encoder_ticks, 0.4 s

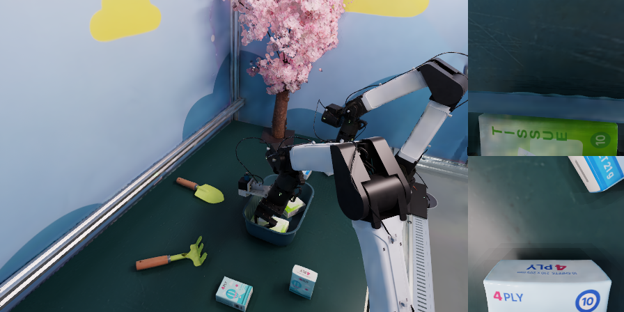R joints -15 81 41 -45 -12 -66, 225 -330 23, 13 18 -97, 77 -64 -1, 44. L joints -44 124 92 -50 -19 -45, 353 36 28, 33 13 -94, 6 -99 -12, 86. Camera 157 611 651, 38 -74 -56, -89 -46 0
1875,2975,2512,1542,1914,1296,44,1550,3455,3099,1478,1835,1537,86

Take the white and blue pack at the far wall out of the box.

1875,2978,2514,1547,1914,1296,66,1555,3454,3081,1501,1842,1551,86
